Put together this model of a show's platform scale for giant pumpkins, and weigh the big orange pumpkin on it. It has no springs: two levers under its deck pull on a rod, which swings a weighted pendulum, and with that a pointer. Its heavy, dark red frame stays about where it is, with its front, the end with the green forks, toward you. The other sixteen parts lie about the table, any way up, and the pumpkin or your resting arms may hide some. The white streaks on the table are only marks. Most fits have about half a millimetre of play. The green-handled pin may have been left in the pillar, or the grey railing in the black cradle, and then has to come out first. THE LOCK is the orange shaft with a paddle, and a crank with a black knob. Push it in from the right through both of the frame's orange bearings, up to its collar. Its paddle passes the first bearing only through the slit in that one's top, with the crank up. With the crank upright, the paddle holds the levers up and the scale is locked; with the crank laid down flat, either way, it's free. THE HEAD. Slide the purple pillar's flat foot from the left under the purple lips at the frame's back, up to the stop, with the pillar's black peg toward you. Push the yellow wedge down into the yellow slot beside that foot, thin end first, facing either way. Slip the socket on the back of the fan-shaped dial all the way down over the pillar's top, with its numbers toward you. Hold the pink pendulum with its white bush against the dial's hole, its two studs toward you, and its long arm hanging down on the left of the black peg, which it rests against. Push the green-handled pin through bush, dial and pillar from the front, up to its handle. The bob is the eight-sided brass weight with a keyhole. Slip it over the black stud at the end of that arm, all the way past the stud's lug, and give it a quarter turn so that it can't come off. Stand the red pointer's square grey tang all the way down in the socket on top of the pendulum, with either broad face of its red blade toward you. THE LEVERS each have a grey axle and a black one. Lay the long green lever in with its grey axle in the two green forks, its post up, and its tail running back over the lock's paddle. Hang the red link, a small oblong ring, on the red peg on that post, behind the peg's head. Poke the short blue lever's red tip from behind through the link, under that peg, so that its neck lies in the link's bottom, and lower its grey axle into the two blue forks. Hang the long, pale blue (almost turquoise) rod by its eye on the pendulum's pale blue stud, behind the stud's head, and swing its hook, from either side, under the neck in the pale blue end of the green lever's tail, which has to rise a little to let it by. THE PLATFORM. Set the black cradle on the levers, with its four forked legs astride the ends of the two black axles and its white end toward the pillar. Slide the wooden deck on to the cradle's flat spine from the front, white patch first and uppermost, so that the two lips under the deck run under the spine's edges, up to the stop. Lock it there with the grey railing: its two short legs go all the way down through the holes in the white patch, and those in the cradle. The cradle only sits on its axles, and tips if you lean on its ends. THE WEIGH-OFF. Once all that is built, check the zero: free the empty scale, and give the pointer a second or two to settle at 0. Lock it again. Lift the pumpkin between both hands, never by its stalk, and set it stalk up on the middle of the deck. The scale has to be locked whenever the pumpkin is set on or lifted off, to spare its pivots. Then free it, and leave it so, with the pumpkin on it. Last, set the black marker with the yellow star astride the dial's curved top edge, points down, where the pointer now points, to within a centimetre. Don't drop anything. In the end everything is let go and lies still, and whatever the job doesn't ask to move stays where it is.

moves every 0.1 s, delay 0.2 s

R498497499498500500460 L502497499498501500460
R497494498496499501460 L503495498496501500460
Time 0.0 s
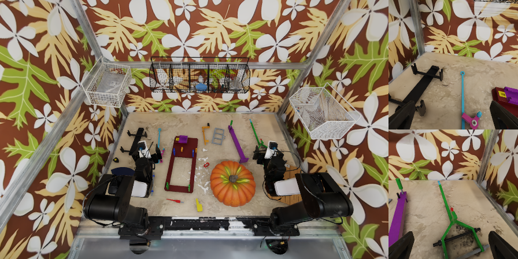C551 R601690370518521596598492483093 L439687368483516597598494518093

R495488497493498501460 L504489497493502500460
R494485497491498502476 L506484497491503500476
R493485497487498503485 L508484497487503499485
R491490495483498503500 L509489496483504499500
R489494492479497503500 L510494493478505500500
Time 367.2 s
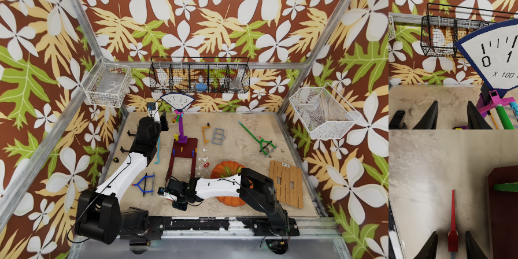C551 R481720307466594505518501598014 L461642388508513599599491493036

R500500500500501500490
R500500500500501500490
R500500500500501500490
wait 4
R500492501 L499501498498503497500
R500484500 L498504497497506495500
R500469503503502502490 L496507495495511491500
R499454506506503503490 L497510492493515488500
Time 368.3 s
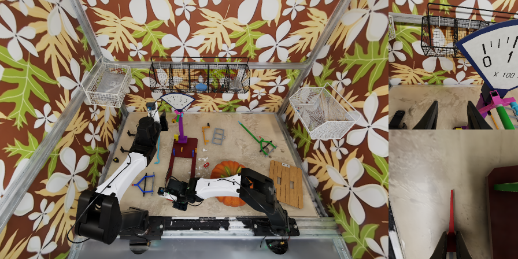C551 R481720306467594505518501598011 L460643389509513599599490492036

R497441513511505506490 L500510490492517487500
R493432517514506508490 L505508488492518487500
R493435517515506508490 L509505488493518488500
R495440519515507507490 L508505487493517489500
R497443521516508506490 L507505488493517489500
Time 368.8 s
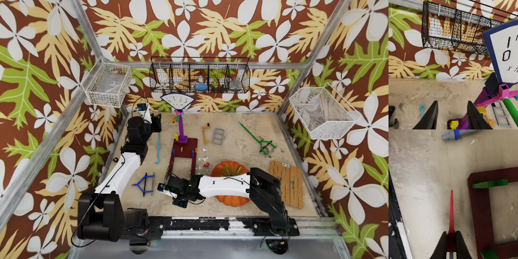C551 R480707310464592516523492597011 L456647388525518595595475480036

R498442523516508507490 L506506488492516489500
R498439527517508508490 L506507489492516489500
R498437529517508508490 L506507490492516489500
R498436532518509508490 L506508491492516489500
R499448525514507507490 L507505492493513491500
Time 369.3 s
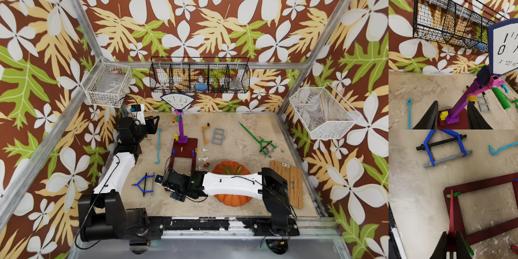C551 R479693318461586533531478593011 L454649385541520589587462468036

R501449526514507506490 L507502492494513491500
R501448528515507506490 L506501492494514490500
R500441534517508508490 L502501493494514490500
R499438538519508509490 L501500493494515489500
R500439540520508508490 L503497492495516489500
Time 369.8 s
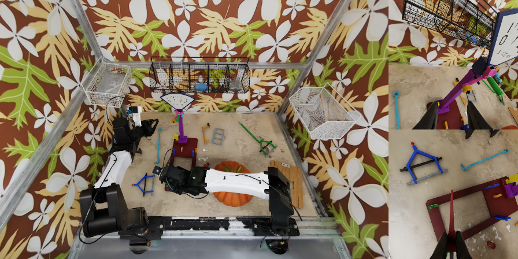C551 R477680326460578548539467586011 L453653383554522581577449462036

R498436540520508509490 L503496491495516489500
R497435541521508510490 L503496491495516489500
R497438542521509510490 L503496492495515489500
R498444542520509509490 L503496492495515490500
R497446542520509509490 L504495492496513491500
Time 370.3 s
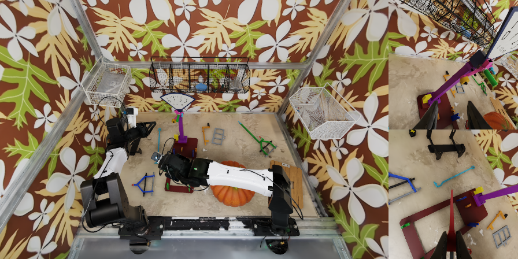C551 R476665339460564565548454575011 L451656382568519571564437456036

R495449543521509509490 L504494493497512492500
R495455541520509508490 L503494493497510493500
R495456542520509508490 L503493495498508495500
R495454543521509509490 L503491497499506497500
R496455539520509509490 L504491497500504498500
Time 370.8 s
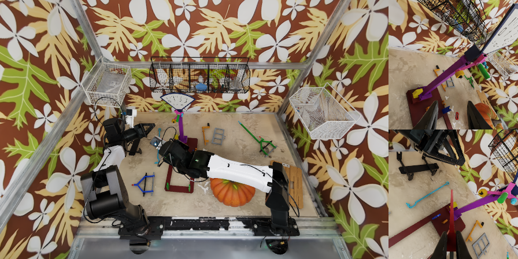C551 R475653353462547580557444560011 L450657380576516563554430453036

R497454540521510510490 L503492498499503498500
R497453541522510511490 L503494499499503499500
R498457535519509510490 L502494499
R499456537521510511490 L501497499
R499454539523511512490 L501501499
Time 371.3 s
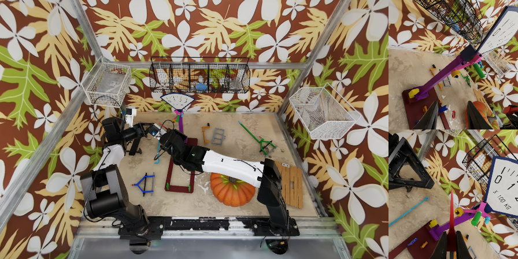C551 R473645367467527591566438542011 L451654380578514560551429451036

R498455539525511513490 L501502499
R500458539526511513490
R503461534526512513490
R504461529525511514490
R506463517520509512490
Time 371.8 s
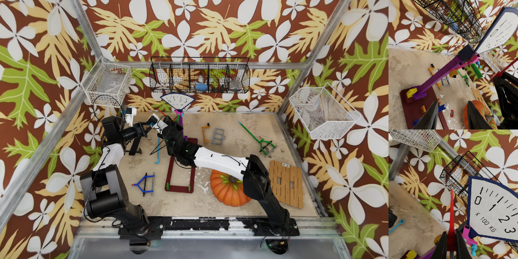C551 R469640382475501597574435519011 L451655379579515560550429451036

R508465512518508511490
R510468510518508511490
R509472510517508511490
R510481511515507509490
R511487509510506506490
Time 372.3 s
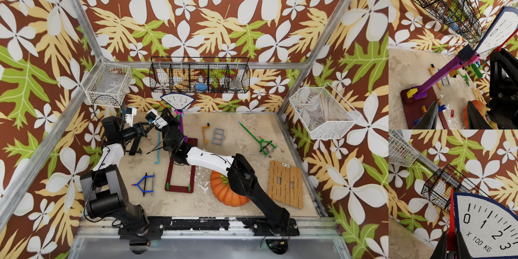C551 R469634389484478596581441500011 L451655379579515560550429451036

R512487507507504505490
R512485505505502505490
R511486505504501505490
R509490505504501504490
R507491504503500503490
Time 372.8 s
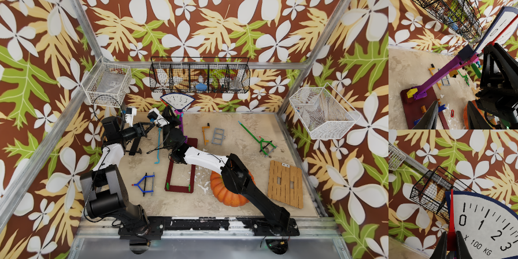C551 R471635392490472595582444492011 L451655379579515560550429451036

R504492502503500502490
R502494501
R501494500
R501494500
R500495500
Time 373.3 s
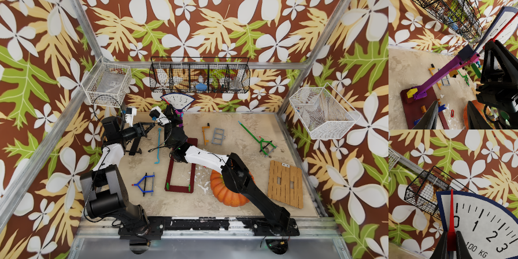C551 R473634393491471595583446491011 L451655379579515560550429451036

R500495500
R500496500
R500497500
R501498500
hold
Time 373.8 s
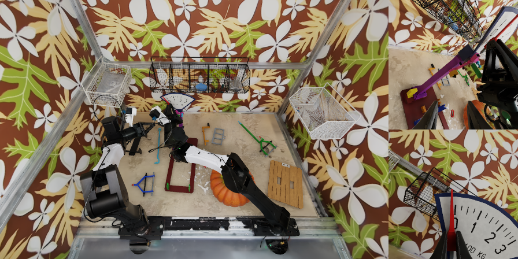C551 R473633393491469595583446490011 L451655379579515560550429451036

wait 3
R500501500
R499502500
R499503500501500499490
R499505500
R499506501
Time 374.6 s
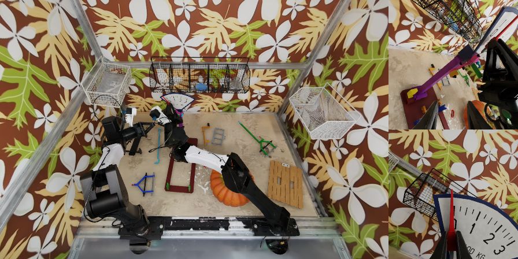C551 R473633393491469594584446490011 L451655380579515560551429451036

R499507501501499499490
R499507501
R499507501
R499509501
R498509500
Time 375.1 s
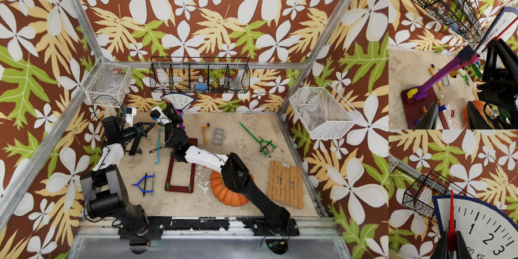C551 R473633393491466594584447489011 L451655380579515560551429451036

R498508500
R499504500
hold
hold
hold
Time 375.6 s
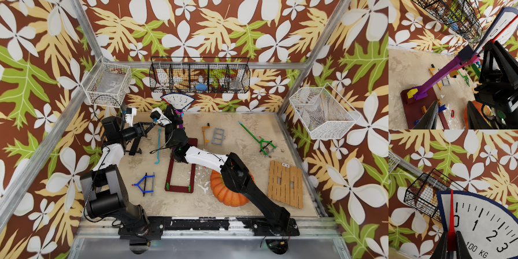C551 R473635393490467594583446490011 L451655380579515560551429451036

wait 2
R500501500
R501502500
R501503499
R502502499
R502501499500501501490
R503502500
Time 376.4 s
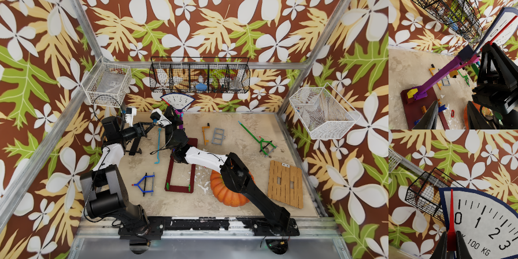C551 R473636393489467594583446490011 L451655380579515560551429451036

R503503501500502500490
R504504501
R504504501
R503504501
R503502502
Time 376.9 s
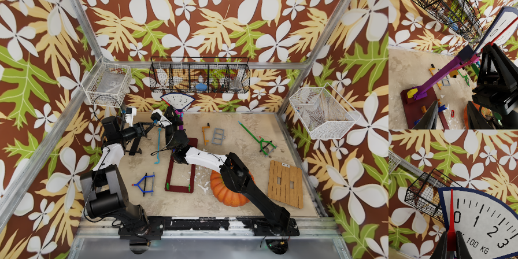C551 R473636393489466593584446490011 L451655380579515560551429451036

R503501502
R503501502
R502501501
R502501501
hold
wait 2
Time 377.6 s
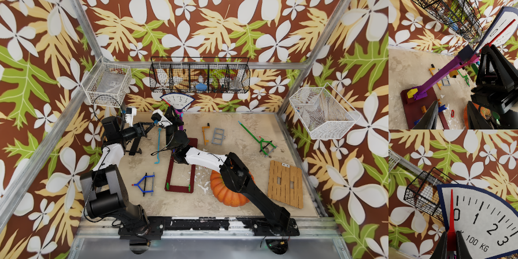C551 R474637393490466594583446489011 L451655380579515560551429451036

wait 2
R501503500
R503505500
R504507500500501499490
R505507500
R505505499
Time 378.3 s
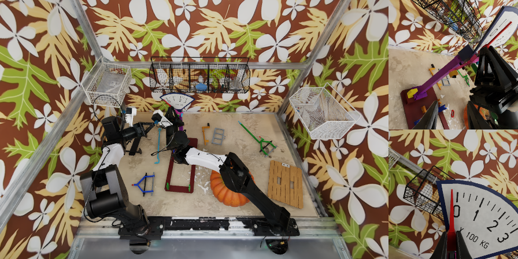C551 R474639393491467594583445489011 L451655380579515560551429451036

R505506499
R503505500
R501505502498500497490
R500506503497501497490
R500505503497501497490
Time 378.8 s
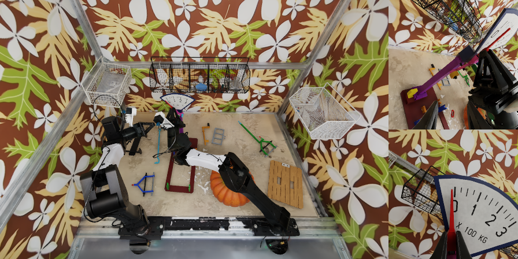C551 R476639392492464593584448487011 L451655380579515560551429451036

R500506503497501497490
R500505502497500497490
R500505502498500497490
R500504502498500498490
R500502502
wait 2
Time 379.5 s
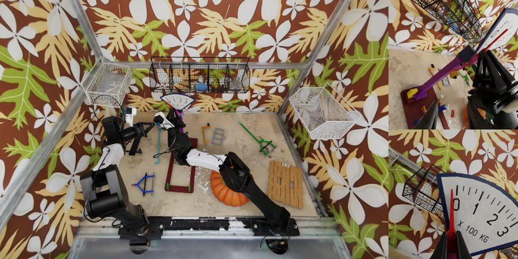C551 R476639393491465593583446488011 L451655380579515560551429451036

hold
hold
R500501500500500500516
R500500500500500500516
R500500500500500500513
